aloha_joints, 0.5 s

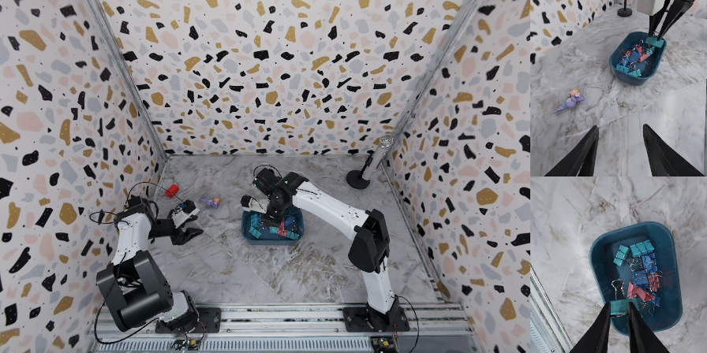R joints 48 120 113 -70 -6 -25, 288 47 141, 7 23 -97, 96 -28 0, 20. L joints 28 82 56 -63 53 88, 265 296 153, 39 -70 -59, -87 -49 0, 59. Camera -123 74 891, 64 -2 -77, -1 -100 2
[0.491, 1.427, 0.974, -1.097, 0.919, 1.538, 0.65, 0.842, 2.092, 1.967, -1.228, -0.103, -0.445, 0.22]

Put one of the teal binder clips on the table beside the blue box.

[0.491, 1.427, 0.974, -1.097, 0.919, 1.538, 0.66, 0.575, 1.835, 1.594, -1.123, -0.144, -0.547, 0.00]
